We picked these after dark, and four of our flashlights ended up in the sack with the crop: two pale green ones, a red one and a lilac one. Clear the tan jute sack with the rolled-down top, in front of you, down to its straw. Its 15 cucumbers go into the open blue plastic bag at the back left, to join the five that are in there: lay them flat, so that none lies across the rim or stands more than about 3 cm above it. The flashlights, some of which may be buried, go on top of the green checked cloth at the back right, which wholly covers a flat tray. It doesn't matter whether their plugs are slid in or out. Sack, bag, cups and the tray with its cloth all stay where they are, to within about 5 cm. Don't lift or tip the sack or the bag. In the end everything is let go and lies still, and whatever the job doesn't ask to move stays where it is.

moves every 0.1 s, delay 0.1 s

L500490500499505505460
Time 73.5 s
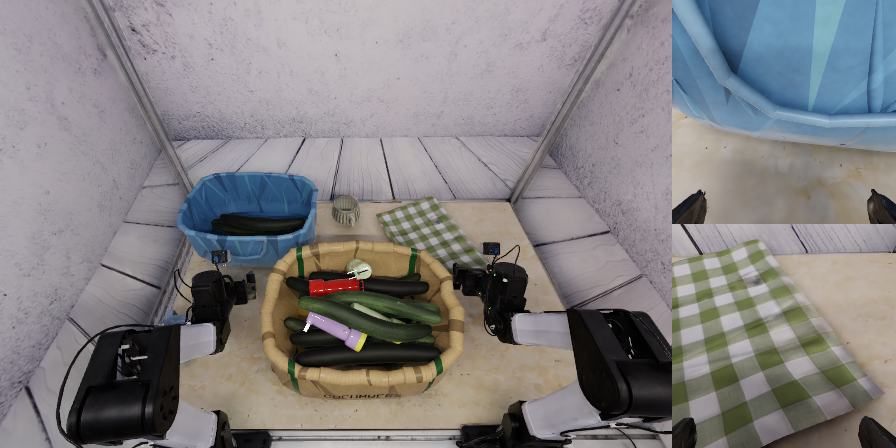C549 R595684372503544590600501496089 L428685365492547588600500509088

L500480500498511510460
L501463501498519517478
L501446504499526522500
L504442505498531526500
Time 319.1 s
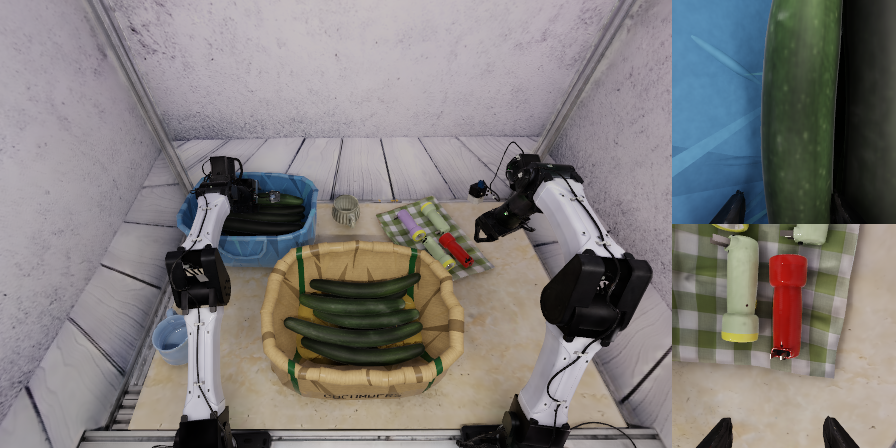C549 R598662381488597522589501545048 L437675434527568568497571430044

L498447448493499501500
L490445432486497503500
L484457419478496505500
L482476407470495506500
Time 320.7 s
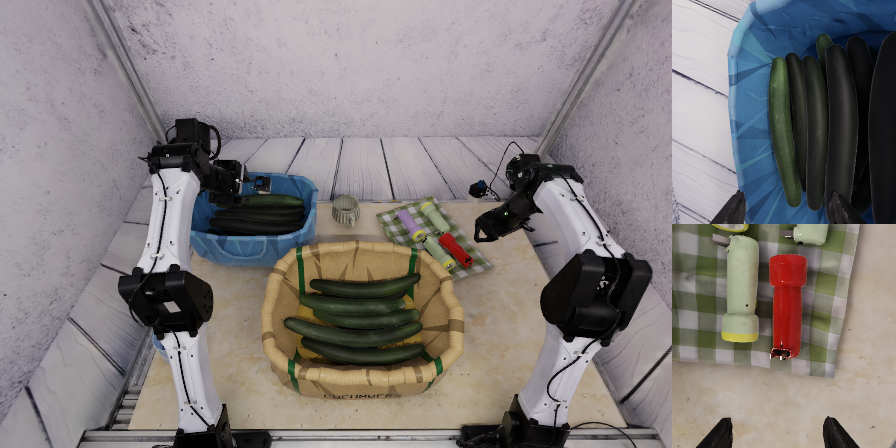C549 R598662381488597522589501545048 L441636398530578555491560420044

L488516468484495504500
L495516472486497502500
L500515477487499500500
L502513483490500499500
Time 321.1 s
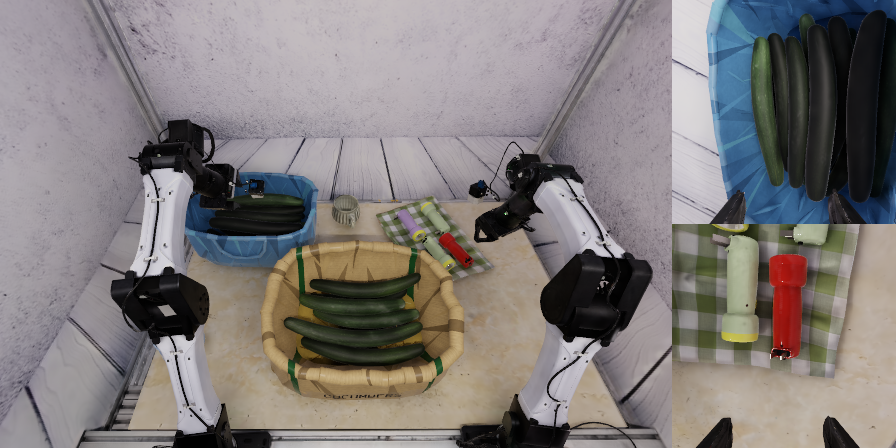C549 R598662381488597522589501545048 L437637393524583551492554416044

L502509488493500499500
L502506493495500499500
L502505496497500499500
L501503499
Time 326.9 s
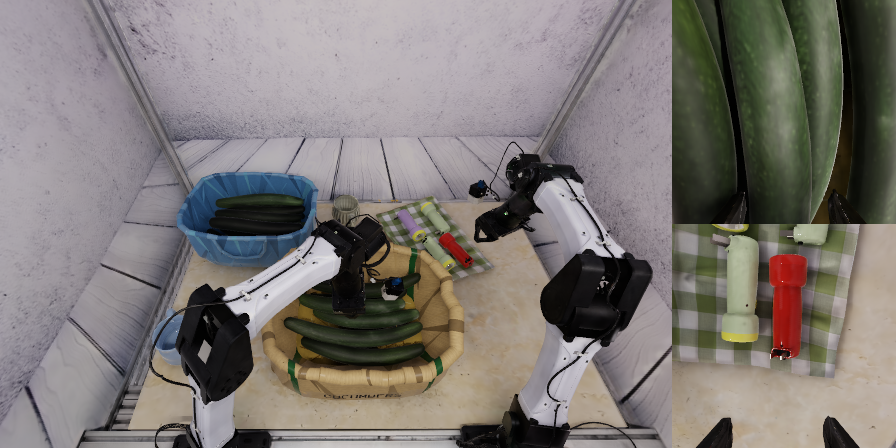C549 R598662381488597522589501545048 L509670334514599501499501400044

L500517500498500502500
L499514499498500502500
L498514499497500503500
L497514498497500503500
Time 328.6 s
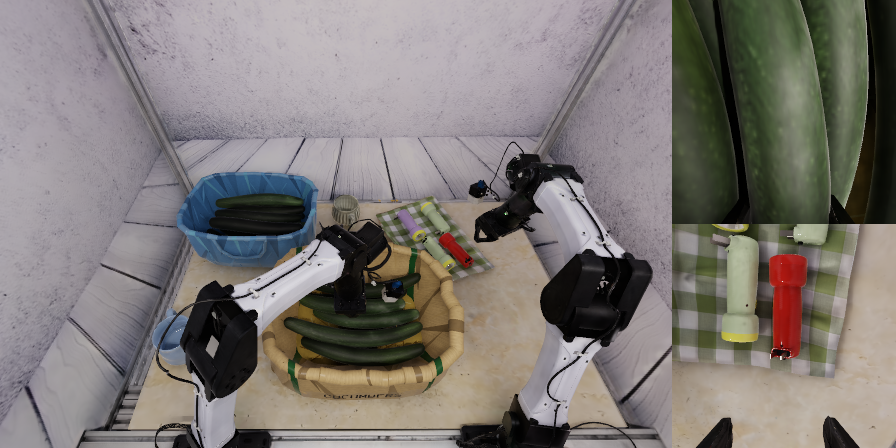C549 R598662381488597522589501545048 L509675335512599502499502400035

L500500496498500500494
L500492496499500499494
L500485496500500498504
L500471496503500497500
L500456497505501496500
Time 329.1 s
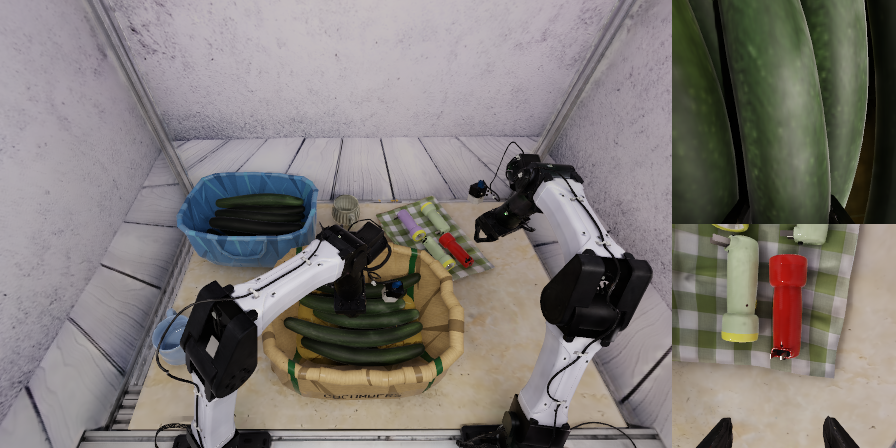C549 R598662381488597522589501545048 L509675335512599502499502400035

L500436498509501495500
L501418501514501492500
L504410506518501489500
L504407510521500488500
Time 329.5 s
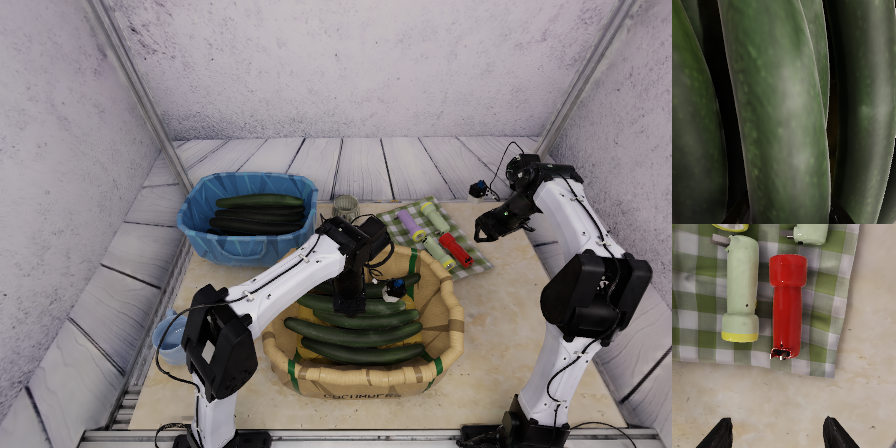C549 R598662381488597522589501545048 L509666332509600500498500400035

L500416509520500488500
L498426508519499489500
L496444506515499491500
L497454506514499492500
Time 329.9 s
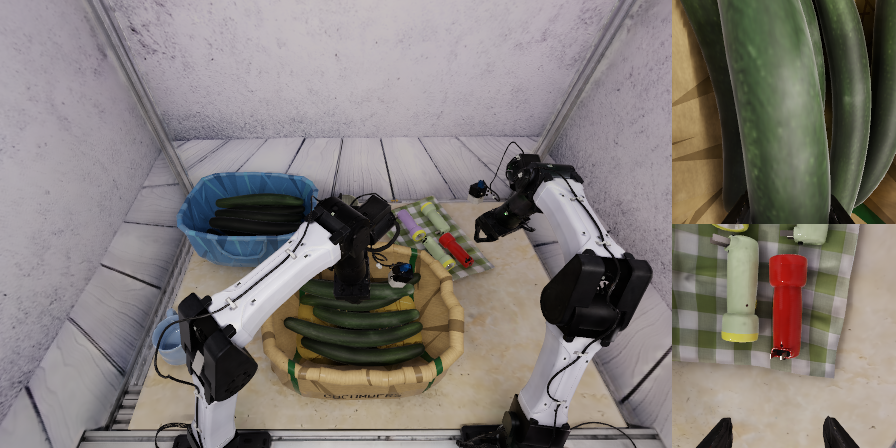C549 R598662381488597522589501545048 L510652333513599507497507400035

L499459508514499491500
L501461509514499491500
L503460511515499490500
L503460511515499490500
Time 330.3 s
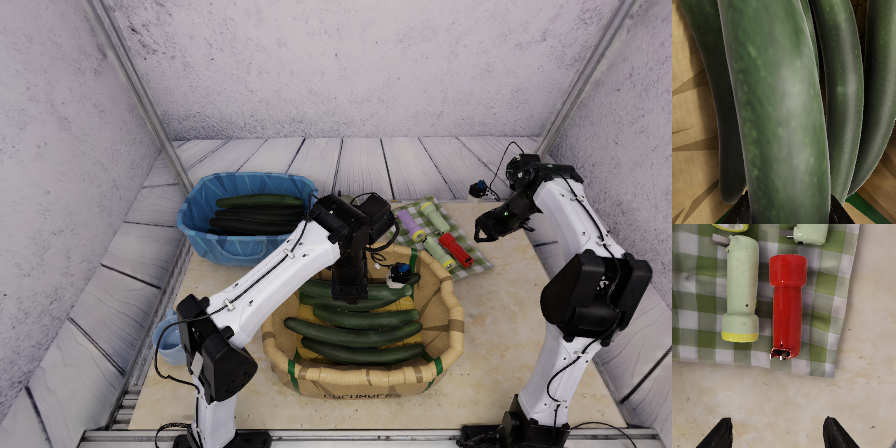C549 R598662381488597522589501545048 L508650332512599507497507400035

L503463510514499490500
L502469507511500491500
L502479505507500494500
L503491504504500497500
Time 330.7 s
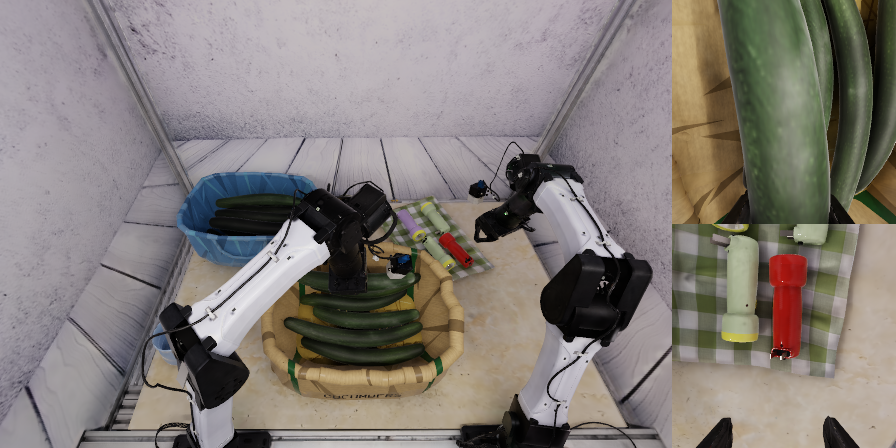C549 R598662381488597522589501545048 L508642333518597517498517402035

L503501504
L503506503
L502506502
L502506501
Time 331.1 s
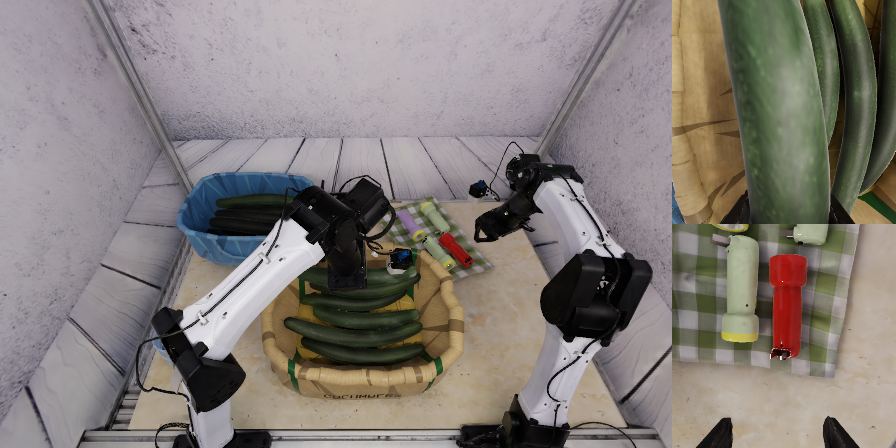C549 R598662381488597522589501545048 L509639334520596520499520402035

L502506501
L501506500
L501506500
L501506500
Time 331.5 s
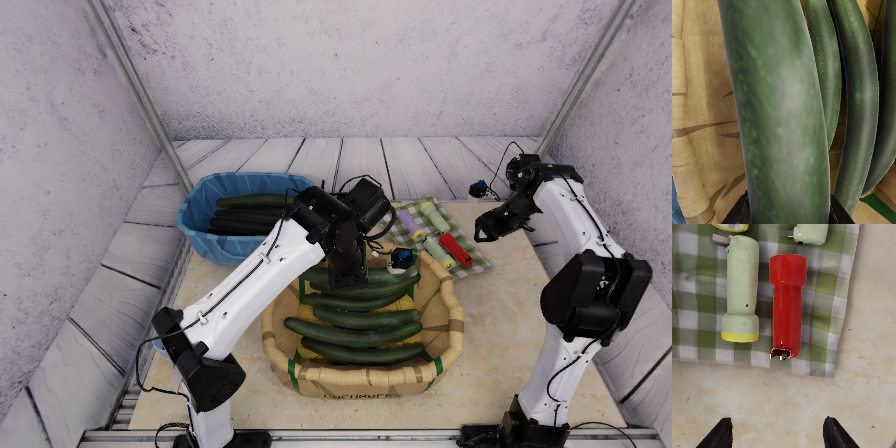C549 R598662381488597522589501545048 L509639334521596520499521402035

L501504500
L501504501
L501503501
L500503501
L500503501
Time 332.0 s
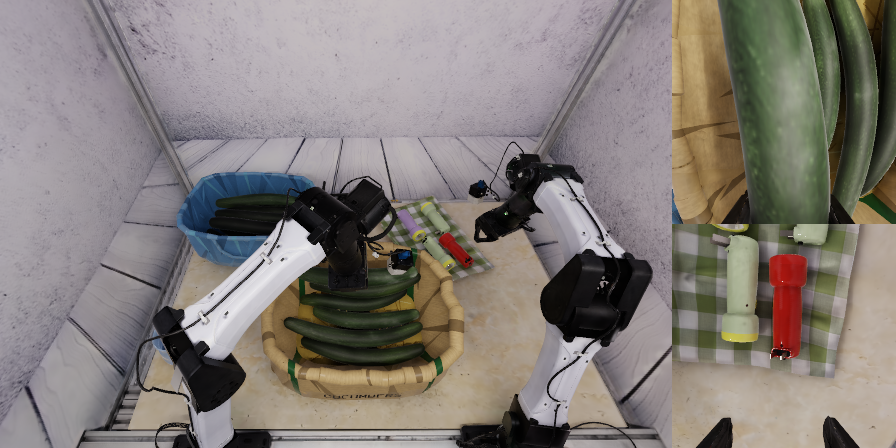C549 R598662381488597522589501545048 L509640334520596520499520402035

hold
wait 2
L492500506
L485500512501501500500
L472500525503501500500
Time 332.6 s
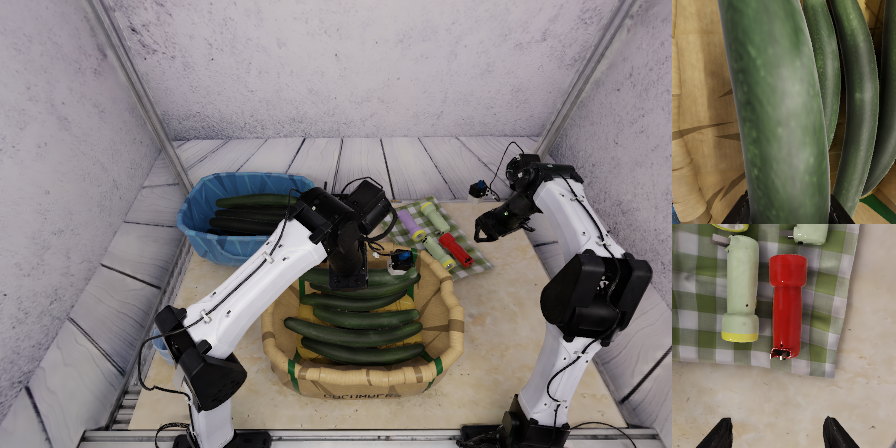C549 R598662381488597522589501545048 L509641335520596519499520402035

L460499534505501500500
L449494543508502499500
L443489547510504498500
L441485548512506497500
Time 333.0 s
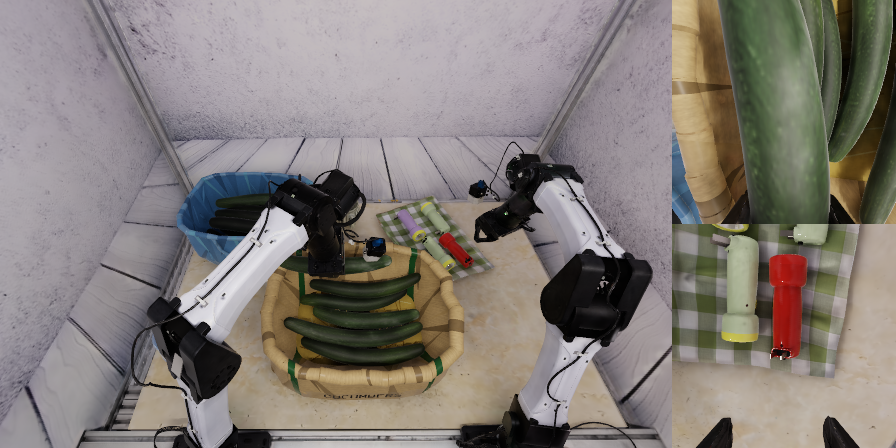C549 R598662381488597522589501545048 L495645347516597520501520402035

L442483548513507497500
L445485546513508497500
L448489546512509497500
L450494549511510497500
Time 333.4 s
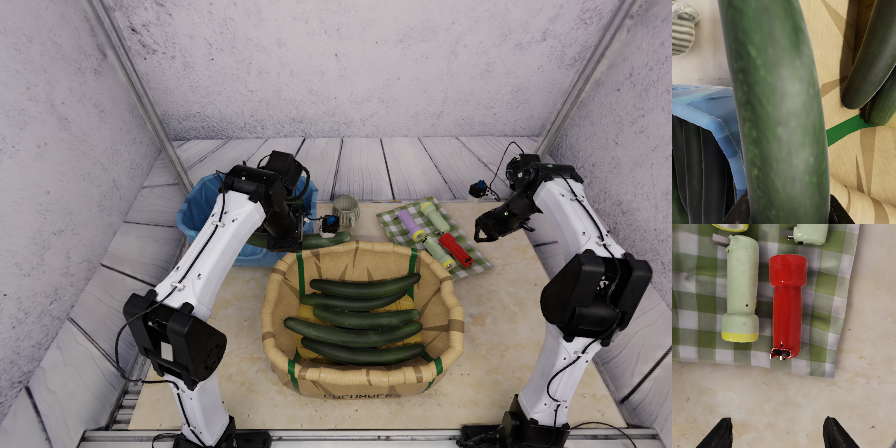C549 R598662381488597522589501545048 L473645363515595528502528404035

L452498554511509497500
L453501558512509497500
L453499558513509497500
L458501553513509497500
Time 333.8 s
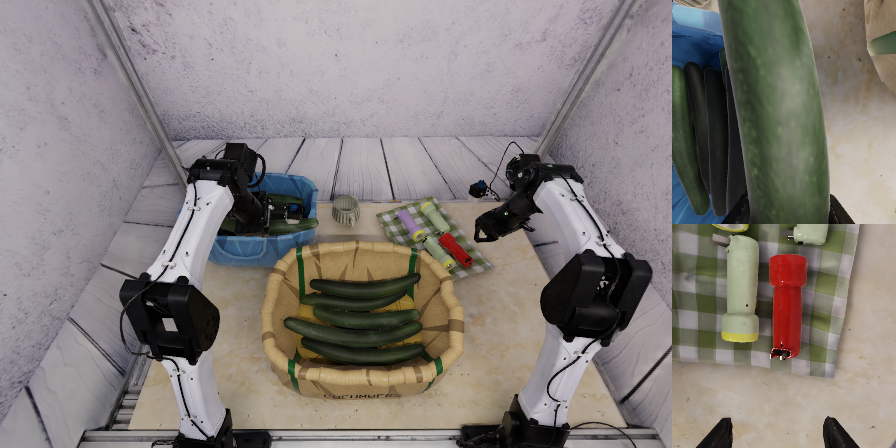C549 R598662381488597522589501545048 L453650379515593532500533405035

L462504549513509496500
L473515539506508496500
L481525532499507495500
L493529522495507495500
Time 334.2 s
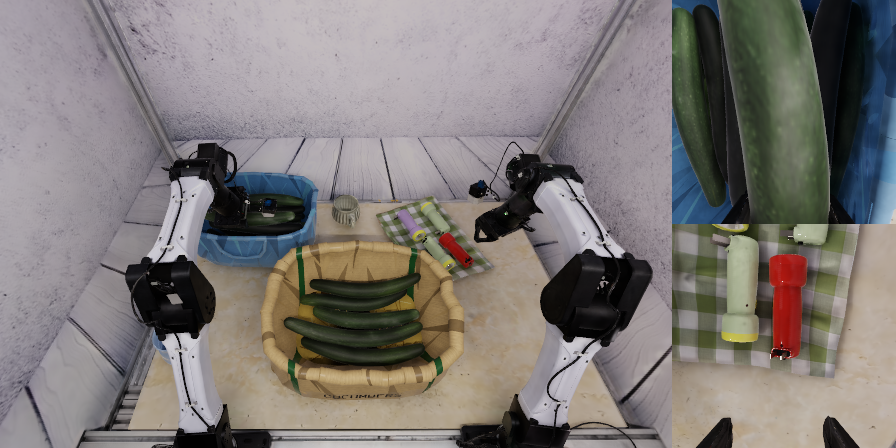C549 R598662381488597522589501545048 L436658393515592535498536407035

L501530508492506494500
L508523495491505494500
L510513492492504493500
L510503495496503494500
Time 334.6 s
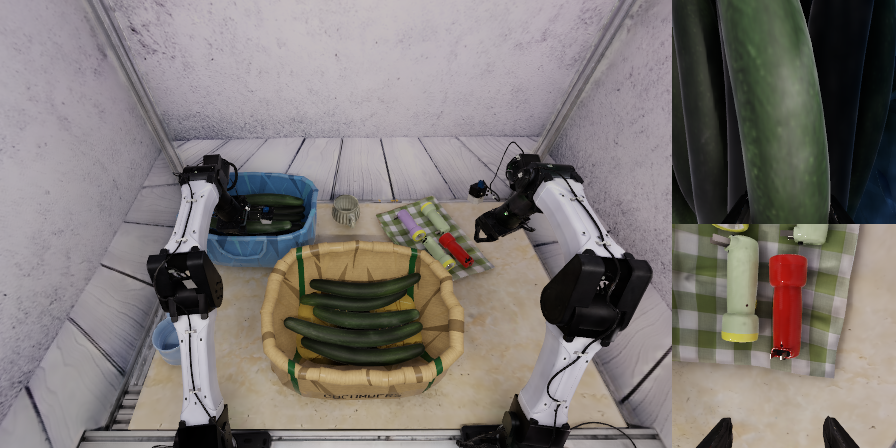C549 R598662381488597522589501545048 L433674398516596525496526404035

L510499497498502494500
L510498496498502494500
L509499496497502494500
L509498496498502494500
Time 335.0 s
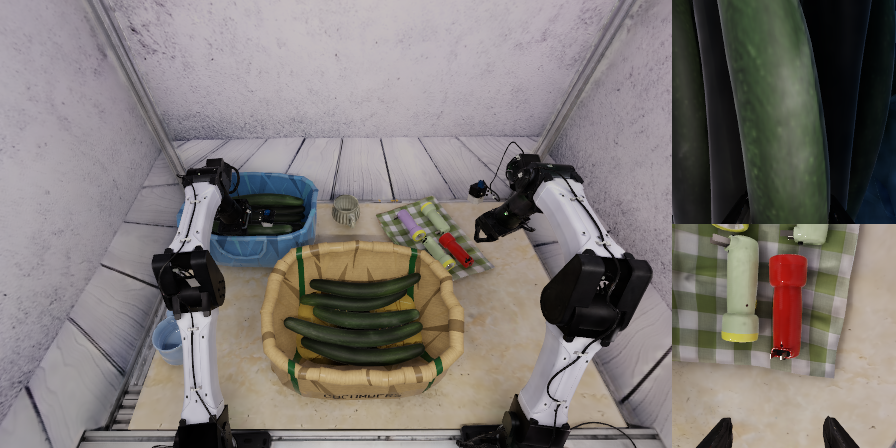C549 R598662381488597522589501545048 L433677398516596522495523403035

L510495495498502494500
L510491493499502494500
L509490493499502494500
L509490494499502494500
L509490494499502494500
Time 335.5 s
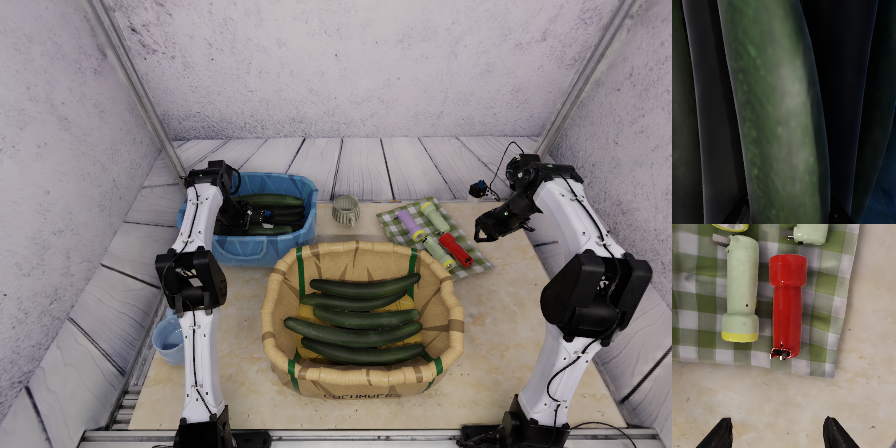C549 R598662381488597522589501545048 L433679398516596521495522402035

L509490495500502495500
L507493497500501496500
L504495497
L502495498
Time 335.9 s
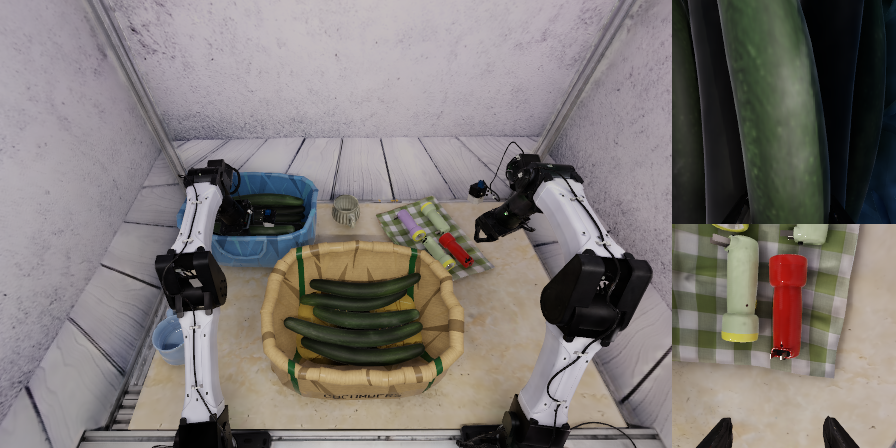C549 R598662381488597522589501545048 L435678397521596520495521402035

L501496498
L500496498
L500497499
L500497499
L500497499
L500497499
L500497499
L500497500
L500497499
L500497499
L500497500
L500497500
L500497499501500500514
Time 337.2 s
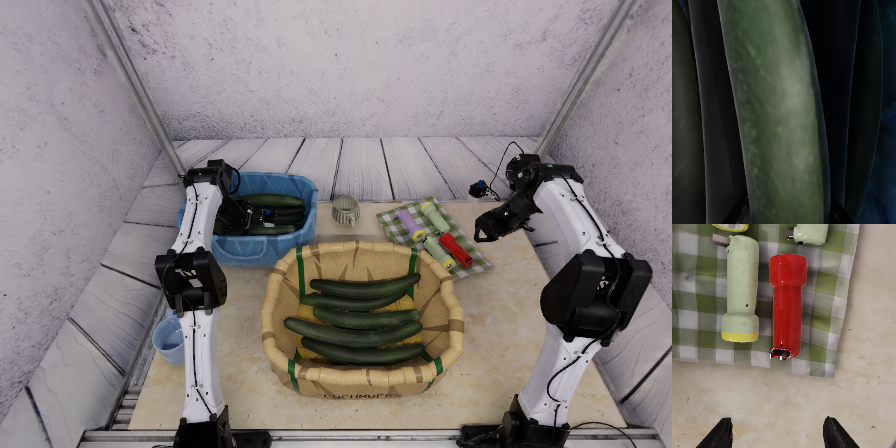C549 R598662381488597522589501545048 L436677397522596520494521402035

L499497500501500500510
L499499499500500501505
L497516498496500502500
L497532498492499502500
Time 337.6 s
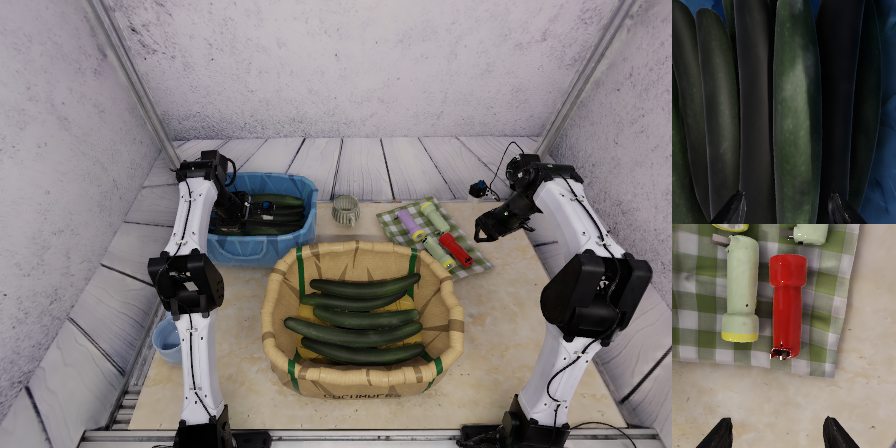C549 R598662381488597522589501545048 L436668398523593527494529405045

L496534497491499502500
L496532497492499502500
L496520496494500502500
L497502495497500502500
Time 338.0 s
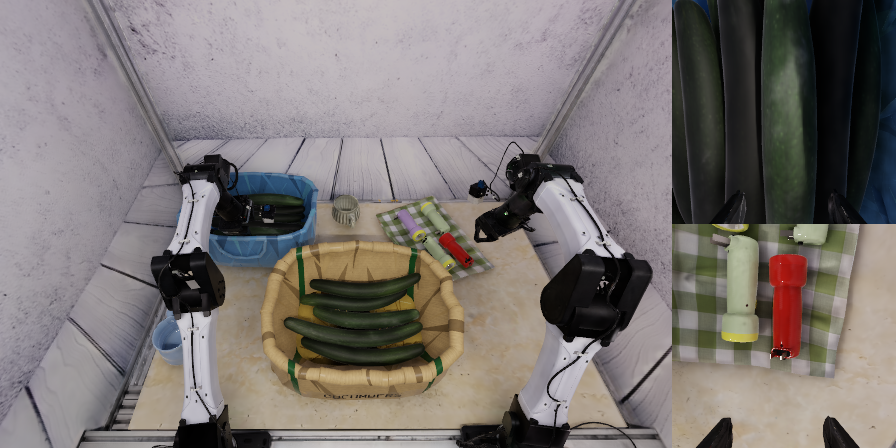C549 R598662381488597522589501545048 L436674397523595522495524403044

L498479496502500501500
L499465495505500501500
L500454491508501501500
L501445487509501500500
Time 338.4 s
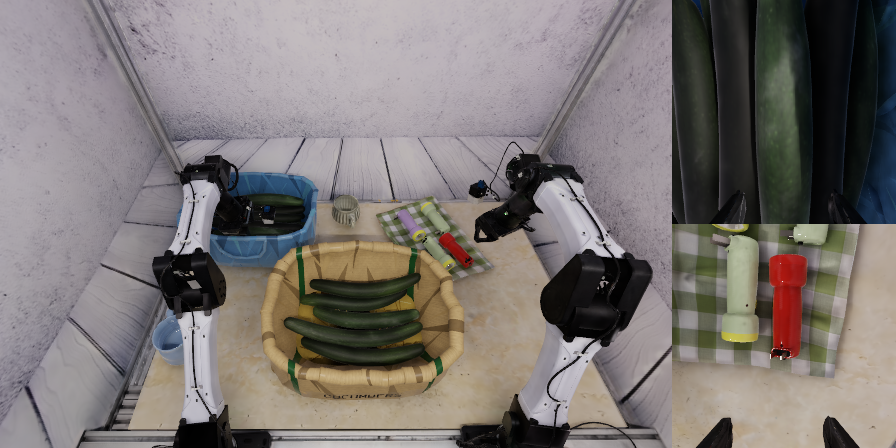C549 R598662381488597522589501545048 L436673397522595522495523403044

L502428484513502500500
L503415485518502499500
L504418485519503499500
L504425485519503498500
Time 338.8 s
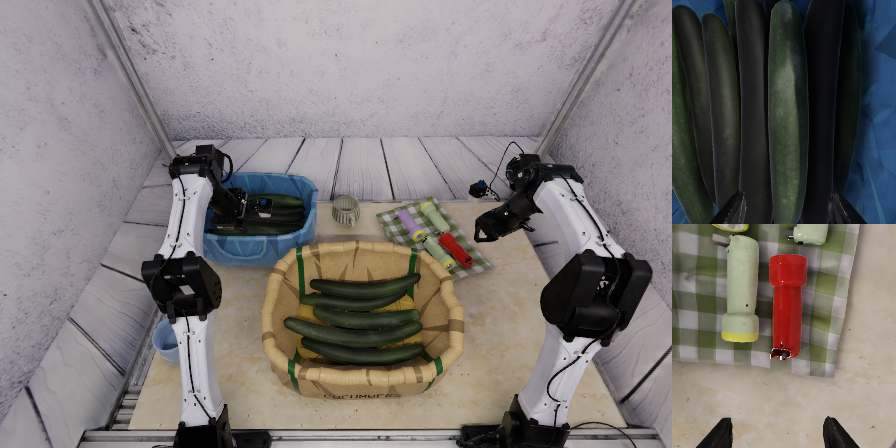C549 R598662381488597522589501545048 L436659393521593530495531405044

L504443487516503498500
L503457492513503498500
L502469498511503498500
L501476500509502499500
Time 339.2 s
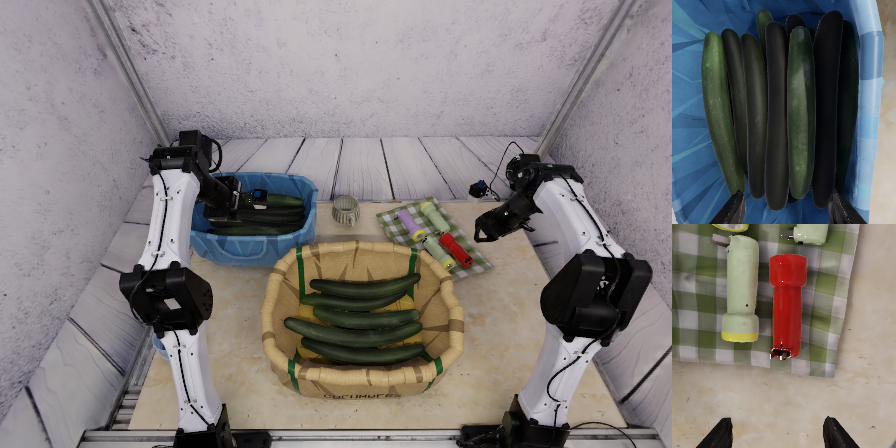C549 R598662381488597522589501545048 L437646389523589539494541409044

L501479499507502499500
L501477498507502499500
L500475498508502499500
L500475498508502499500
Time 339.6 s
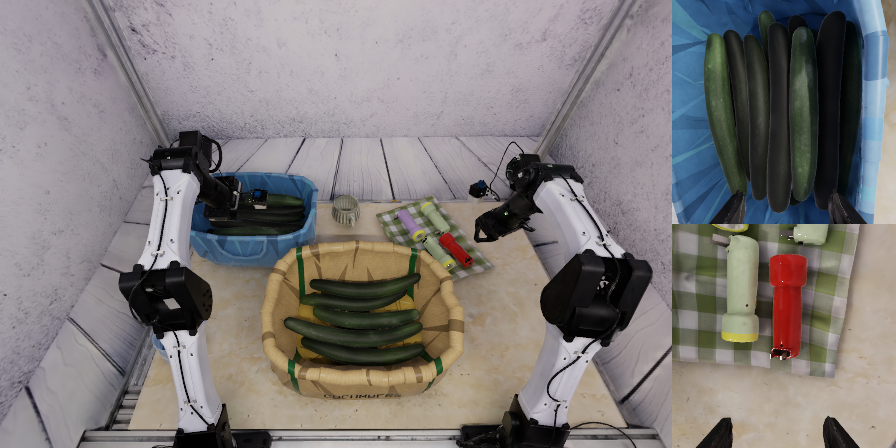C549 R598662381488597522589501545048 L437646390523589539493542409044

L500477498507501499500
L501483498505501500500
L501493500
hold
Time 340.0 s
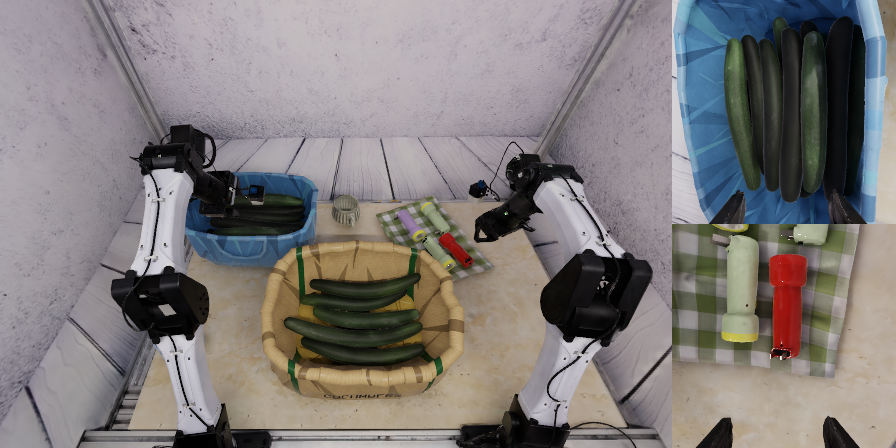C549 R598662381488597522589501545048 L437640389524586544493547412044

L501502502
L501502502
L500502502
L500503501
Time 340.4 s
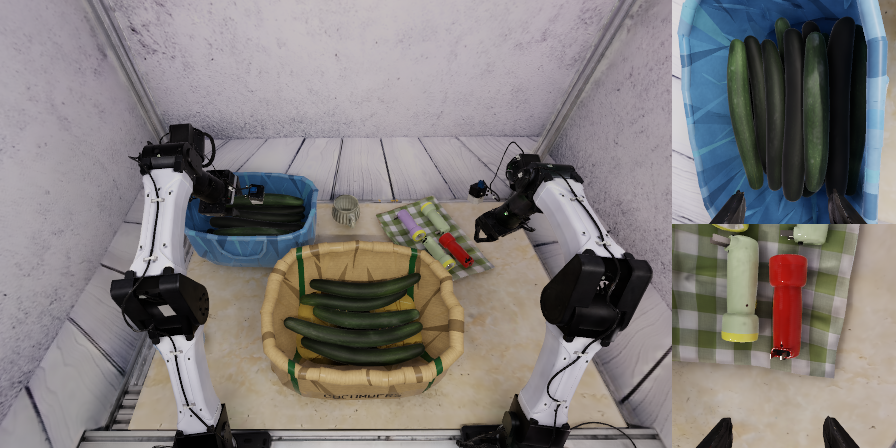C549 R598662381488597522589501545048 L437639389524586545492548413044

L501505501
L501506501
L500506501
L499505500
L499505500
L508505495497499499500
L517505491496499499500
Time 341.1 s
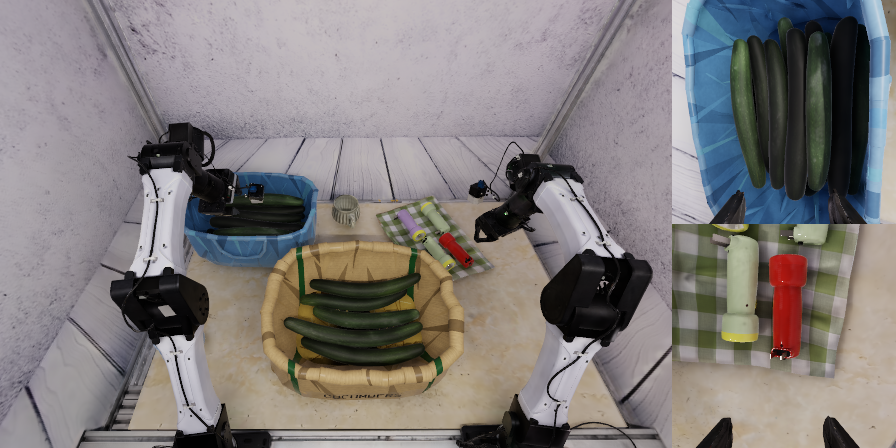C549 R598662381488597522589501545048 L437639389524586546492549413044

L533505480494498499500
L546496472494498499500
L558486462495496499500
L562480459496494498500
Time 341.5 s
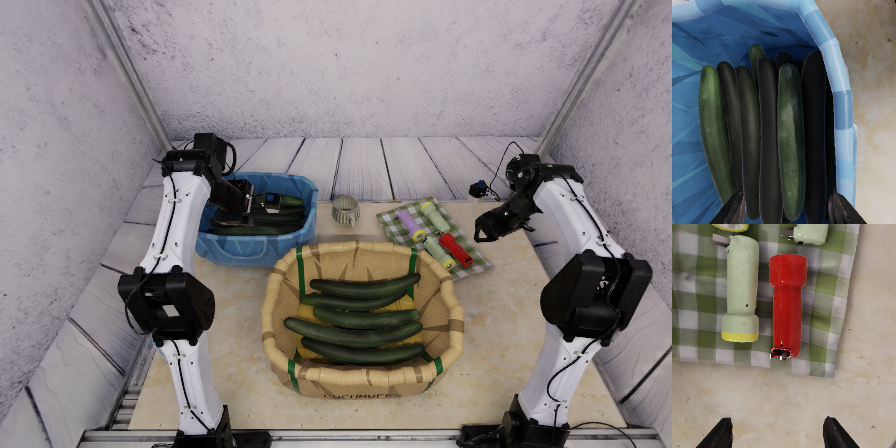C549 R598662381488597522589501545048 L449645384527590536491539408044

L563485455493493498500
L562489457492491498500
L560494456490490499500
L559497454488490499500
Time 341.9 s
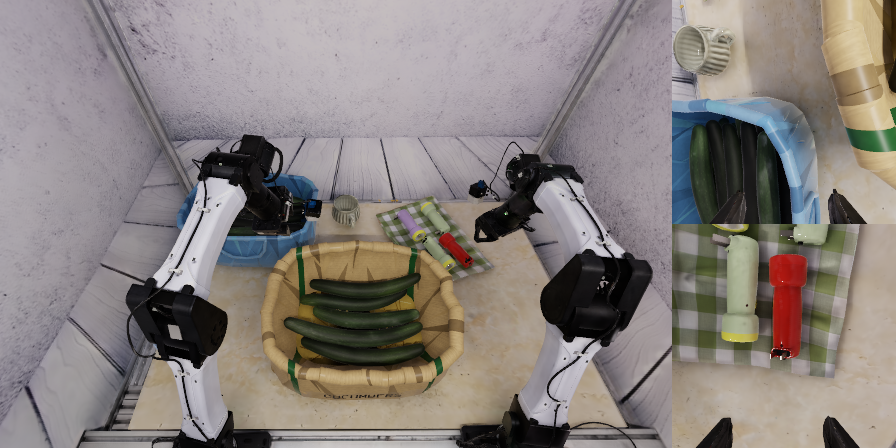C549 R598662381488597522589501545048 L474641372529591530492534406044

L557496454488490499500
L554494456489490499500
L546493463491490499500
L540496470491490499500
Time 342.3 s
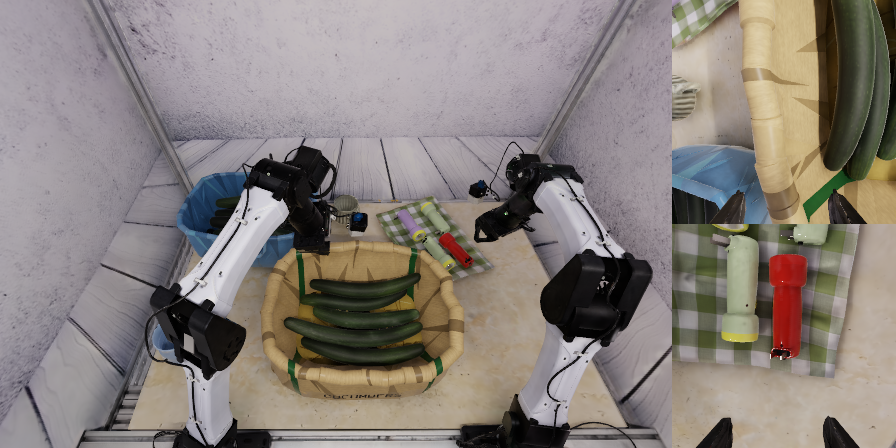C549 R598662381488597522589501545048 L496641357531593521495523403044

L528503479492491501500
L519505486493491502500
L507504492495493502500
L500501497498494502500
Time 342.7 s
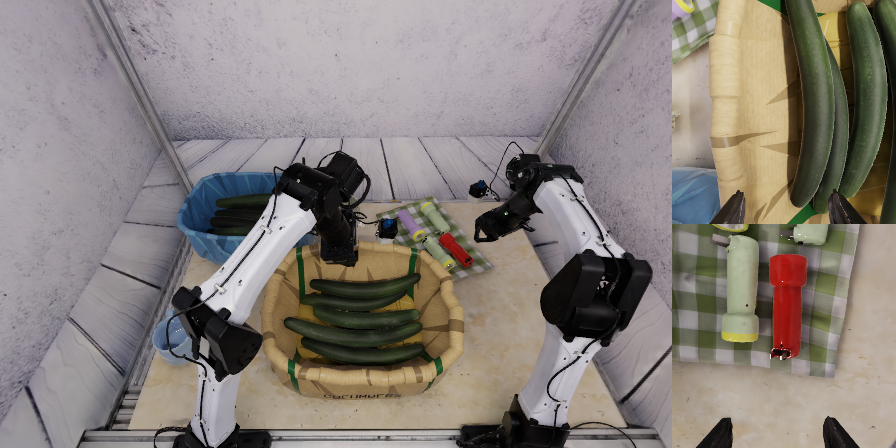C549 R598662381488597522589501545048 L508641350532594515499516401044

L496500499499496502500
L496500500500497502500
L496499500500498502500
L496500501
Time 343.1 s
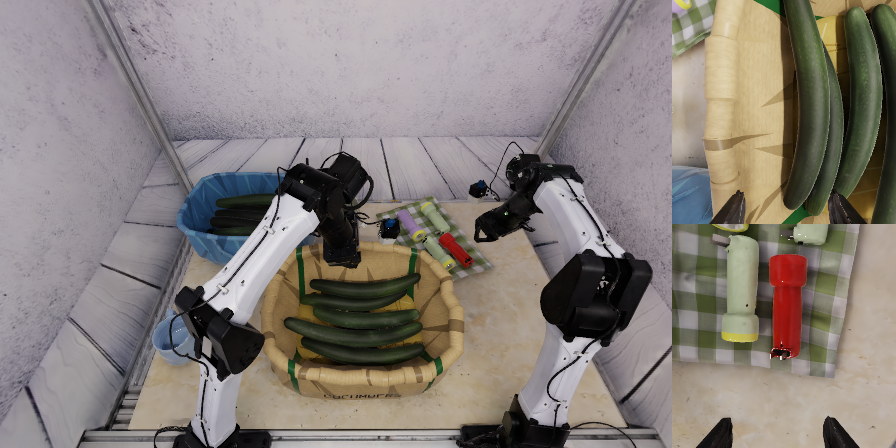C549 R598662381488597522589501545048 L508641349531594515502515401044

L496499501
L498500501
hold
hold
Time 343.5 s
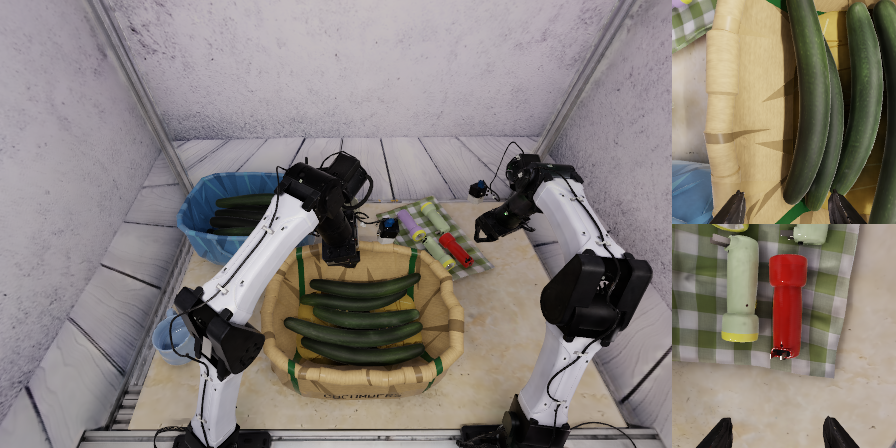C549 R598662381488597522589501545048 L508640349530594515503515401044

hold
hold
hold
hold
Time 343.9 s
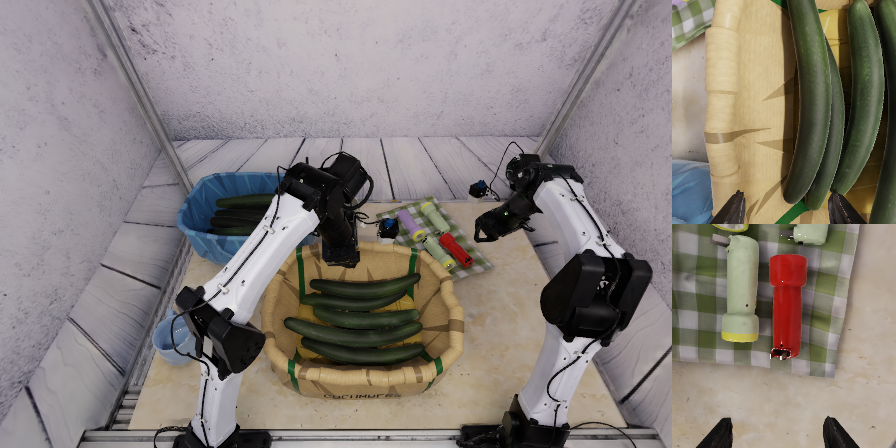C549 R598662381488597522589501545048 L508641349529594515503515401044

hold
L503508498497500501500
L506516497494500503500
L512531494489501505500
L516543491484501506500
L518550487482502506500
L519551485482501505500
